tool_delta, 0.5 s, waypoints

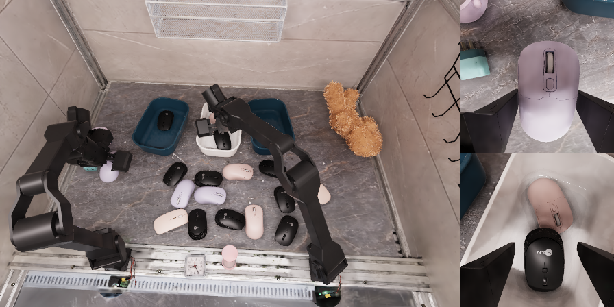R -21 738 568, -13 87 48, 97 1 24, 67. L -382 732 400, 3 98 19, 99 -1 -14, 54. Camera 821, 1 85 52, 100 -2 0

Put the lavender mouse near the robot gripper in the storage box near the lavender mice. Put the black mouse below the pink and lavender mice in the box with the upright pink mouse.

R514500475500500500509 L500500500500500500486
